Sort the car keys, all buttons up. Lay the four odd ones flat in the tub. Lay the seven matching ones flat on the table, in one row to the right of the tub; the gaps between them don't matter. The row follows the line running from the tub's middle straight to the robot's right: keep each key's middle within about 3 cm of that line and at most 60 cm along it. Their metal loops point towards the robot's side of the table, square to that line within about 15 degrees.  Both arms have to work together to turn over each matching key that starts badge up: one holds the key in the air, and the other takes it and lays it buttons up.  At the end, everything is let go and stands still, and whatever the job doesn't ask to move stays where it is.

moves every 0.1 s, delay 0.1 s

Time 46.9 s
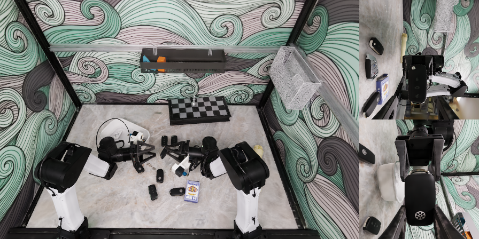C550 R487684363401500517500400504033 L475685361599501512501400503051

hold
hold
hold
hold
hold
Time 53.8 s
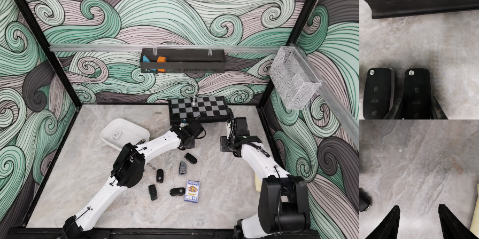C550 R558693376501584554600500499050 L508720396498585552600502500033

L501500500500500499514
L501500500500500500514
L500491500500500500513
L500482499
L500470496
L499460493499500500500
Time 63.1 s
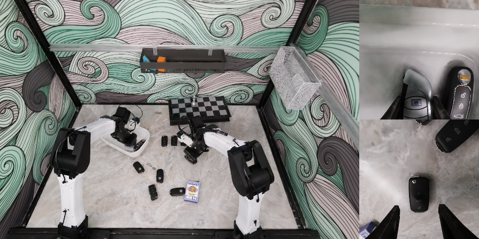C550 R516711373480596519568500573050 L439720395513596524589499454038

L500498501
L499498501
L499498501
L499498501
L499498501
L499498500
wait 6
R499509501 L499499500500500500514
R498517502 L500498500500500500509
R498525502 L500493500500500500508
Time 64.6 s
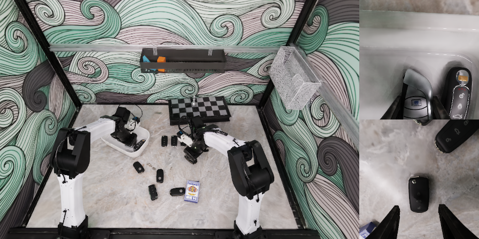C550 R516711373480596519568500573050 L439720395514596524589499454043

R499530500 L500488500
R500526497 L500477500
R501519498 L500466501
R500511499 L501453503
R500508499 L500447501
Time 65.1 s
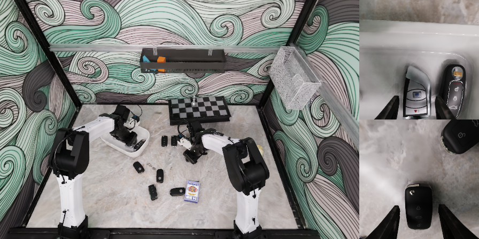C550 R516718373480596519568500573050 L439715396514596524589499454047

R501508497 L502451495
R502509496 L503458489498499501500
R502509495 L508468480496497501500
R502509495 L512473475495495501500
R502507495 L523477465494492501500
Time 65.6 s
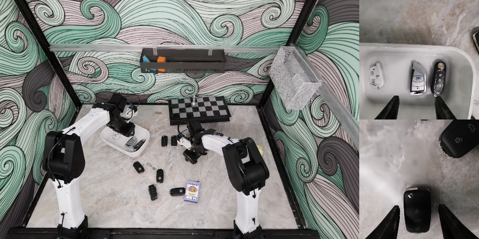C550 R516720373480596519568500573050 L440698394514596526590499456047

R501503498 L530479460494489501500
R501501500501500500460 L534485454494485502500
R500499501501500500460 L533494448493482502500
R501498500500500500468 L531504446492480503500
R501497500500500500468 L530509448493478503500
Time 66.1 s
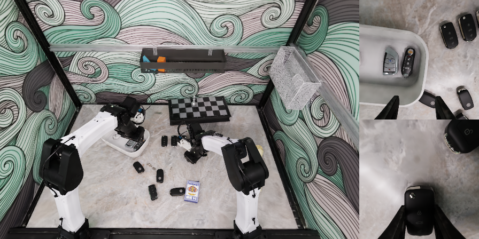C550 R516721373480596519568500573033 L456692377512597522594497466047

R501488500500500500468 L529512451494477503500
R501480500 L529513452495477503500
R501464504500503500490 L528516454496477503500
R502448509500505500490 L527519455496477504500
R503441522502515500490 L524523459497478504500
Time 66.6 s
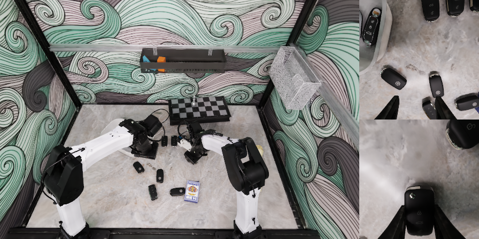C550 R516719372481597516568501573033 L470697359506598516598497483047

R507443530501525499490 L523527464498480504500
R512459536500537499490 L516531473499483504500
R517475541498547498490 L512534481500486504500
R521501541496550498490 L505533490500489504500
R523515539496550498490 L501530496500492504500
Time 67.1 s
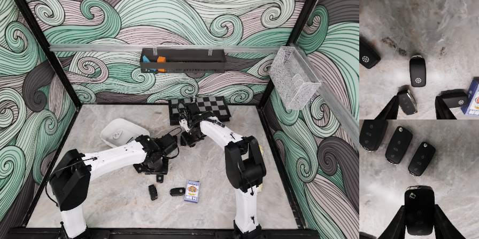C550 R515702388487596526589500546033 L479705346503599514600497499047

R521526532498543499490 L498521500501495504500
R518529528501535499490 L497514501501497504500
R514527521503523500490 L497511500501498504500
R509523518505514500490 L496510499500498505500
R507515515505508500490 L495511498500498505500
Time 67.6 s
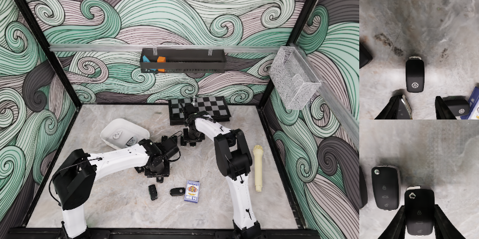C550 R519717396500597524600499504033 L480709346503599515600496504047

R506512511504506500490 L494511498500499506500
R506507509503504500490 L495509498499499505500
R507503507503503499490 L496506498499500504500
R507500506502502499490 L497502499
R507499506502502499490
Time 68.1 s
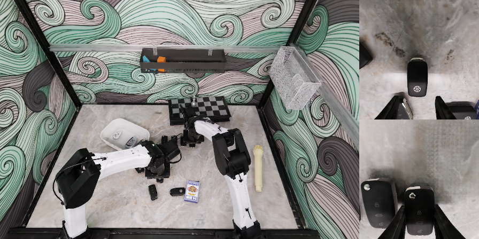C550 R519720397500597526600500502033 L480711346499599515600500505047

R507499505501502499490
R507499505
R507499504
R505499503
R502498502
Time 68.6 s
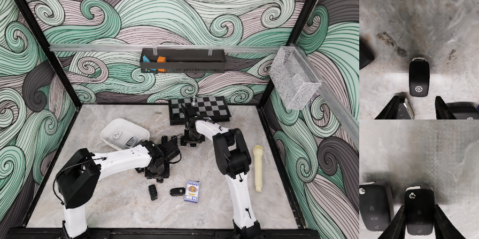C550 R521720398501596527600499500033 L479711345498599515600501505047

R500498501
R499499501 L502499501
R499499501 L502499501
R499498501 L502499501
R499498501 L502499501
R499497501
R499498501
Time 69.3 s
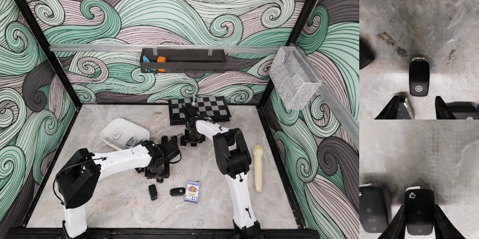C550 R521720399501596527600499500033 L479711345498599515600501505047

hold
hold
hold
hold
hold
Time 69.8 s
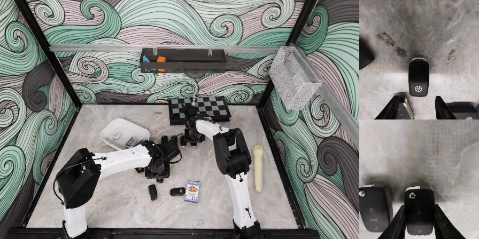C550 R521720399501596527600499500033 L479711345498599515600501505047

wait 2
R500499500 L501508499
R500498501 L501517499
R500498501 L501524499
L499530499
R500500500500500500514 L499524499
R500500500500500500513 L500517500
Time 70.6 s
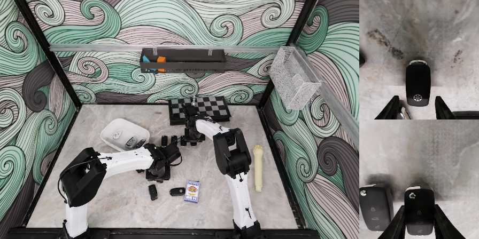C550 R521719399501596527600499500033 L479718345497599514600502505047

R500500500500500500512 L501510501
L501507501
L499507499
L498506498
L497506498
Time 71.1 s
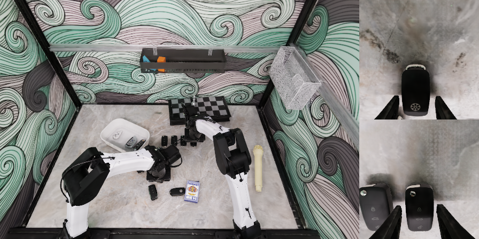C550 R521719399501596527600499500045 L480719346498599515600501505047

L497506498
L497506498
L497505498
L499502499500500500460
L500500500500500499460
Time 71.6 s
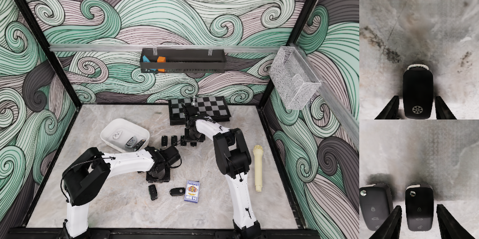C550 R521719399501596527600499500045 L479721345498599515600501505032

L500498500500500499469
L500497500500500500469
R500491500 L500488500500500500469
R500482500 L500480500
R499469496501500502500 L501467501501501499490
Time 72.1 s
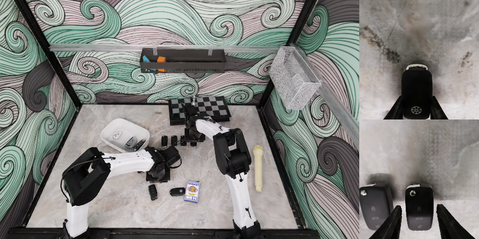C550 R521718399501596527600499500045 L479721345498599515600502505033

R498460492501500505500 L502455502501502498490
R492454479503500519500 L503454504502510495490
R486446471506500533500 L502457505503518492490
R480447462506500546500 L501464506504531489490
R472450464507500555500 L500470508505540487490
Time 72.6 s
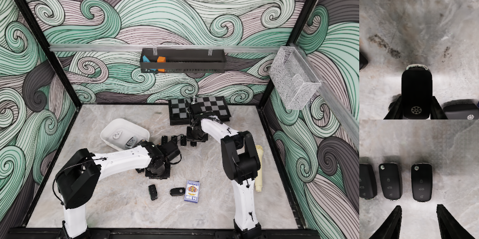C550 R521706390482595527598519497045 L480710345504599515600497491033

R464456465506498560507 L502473510509548484490
R459458464505495563507 L508473512514553481490
R457455465504493563500 L513471512519556479490
R458450466505491563500 L516469513523557478490
R461448470505490557500 L518468515528556478490
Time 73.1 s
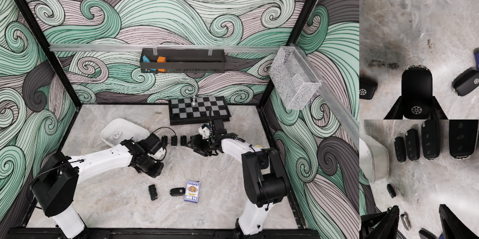C550 R513701375432568528569572491051 L476706347526596514581486444033

R466447473506489551500 L519468515531556477490
R470448477508489543500 L519467515535554477490
R474452477508490537500 L519465515538553476490
R478461477507490530500 L519463514542551475490
R479466476507490525500 L520460514545549474490
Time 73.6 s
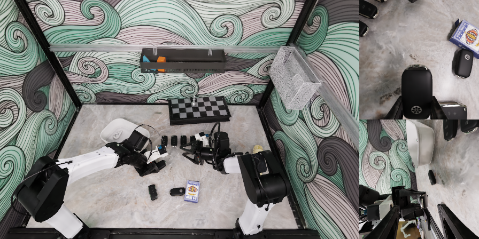C550 R503693366406524525522597490051 L477704351554583514532496405033

R480468479508492519500 L519459514549546474490
R481471480508494515500 L519457514552544473490
R487476483508495510500 L518456513555541473490
R494483488507497506500 L517456513557538473490
R499489492506499503500 L516459512558534474490
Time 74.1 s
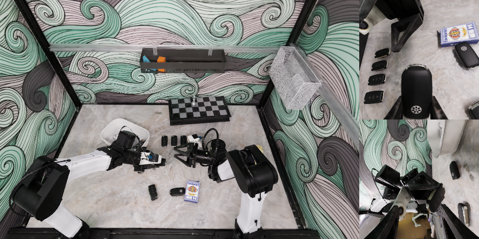C550 R496687361402505519504600493051 L479699355580558516489540409033

R500493492504499502500 L515463511559531474490
R500495492504499502500 L513462510560527474490
R500495492504499501500 L512459510562524474490
R500495494504499501500 L511458509558519476490
R499496496503499501500 L510458507554516477490
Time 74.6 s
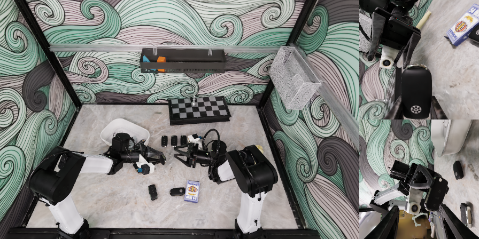C550 R496686360402503519502600494051 L483695360595526514483587453033

R499495497 L509461505543512482490
R500497498 L508465503534508486490
L505468502525506490490
L504472502518504492490
L502478502512503495490
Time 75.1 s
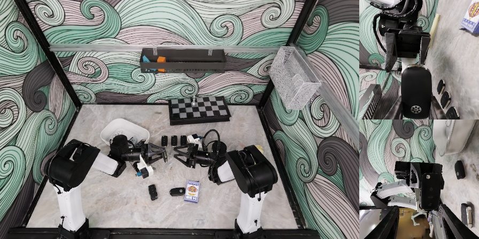C550 R496685359402502518501600497051 L486690363599506511495599489033

L501483501509503496490
L501486501507502497490
L501486501506502497490
L501489501505502498490
L500493501503501499490
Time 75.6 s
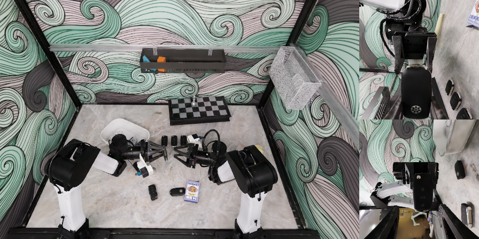C550 R496685359402502518501600497051 L486686363599502510498600496033

L500496500
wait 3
R492501498
R484502496500500500500
R477502494
R475502496
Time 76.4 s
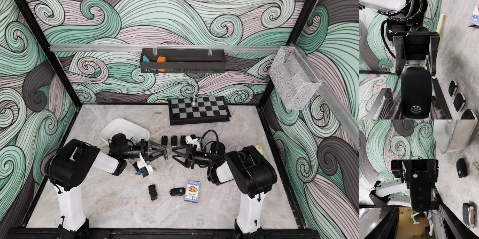C550 R493685357401502516501600497051 L486685363600502509499600498033

R481501501
R488501505500503500500
R493501508500504500500
R495501508501503500500
R496501508
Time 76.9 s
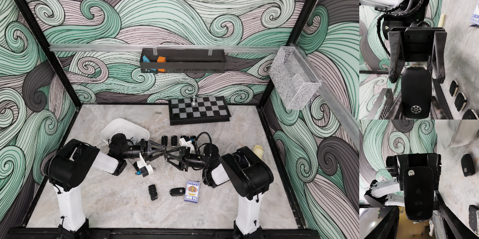C550 R487685355401502516502600497051 L486685363600501509499600499033

R496502507
R497501507
R497502507
R497503506
R498504503
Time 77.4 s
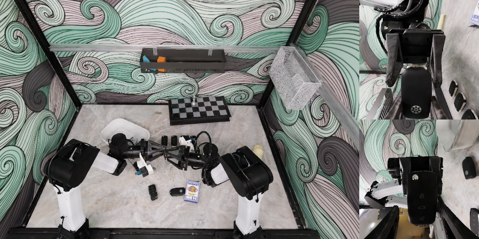C550 R487684356401501517501600498051 L486685363600502509499600498033

R499503501500501500460
R500501500500500500460
R501500500500500500467
R500501500500500500468
R500501500500500500468
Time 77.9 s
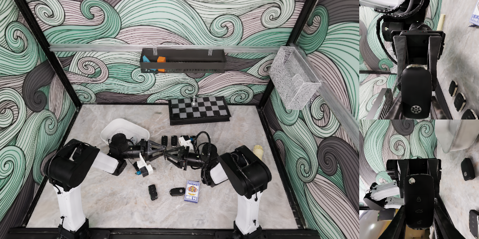C550 R486685357402502517501600498033 L486685363600502509499600498033

hold
L499500500500500500519
L499500500500500500519
R508501502 L493500498500500500517
R516499504 L488501496
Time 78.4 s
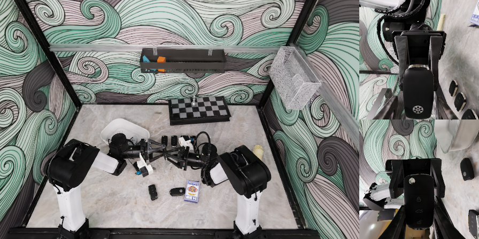C550 R486686357402502517502600497033 L486685363600502509499600499050

R522500508501501497490 L482504495496498502500
R526503511502502493490 L479508493493496504500
R526505512503503487490 L480512493488492508500
R525504513505504483490 L481517493484489512500
R526505516506505478490 L481523496480486517500
